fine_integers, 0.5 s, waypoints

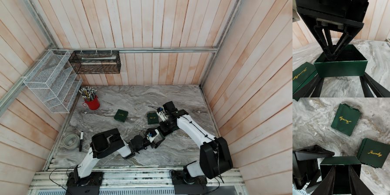R 278 -177 106, 22 23 -95, 50 -86 -10, 32. L 245 -151 68, 50 -86 -10, -87 -49 -9, 79. Camera -116 -65 913, 63 0 -78, -1 -100 -1
27823,-17655,10626,-28437,-7501,-4044,3196,24514,-15133,6829,16439,-10593,15779,7862

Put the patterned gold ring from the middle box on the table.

28058,-17189,10266,-28342,-7569,-4097,3216,24514,-15133,6827,16451,-10601,15770,7528
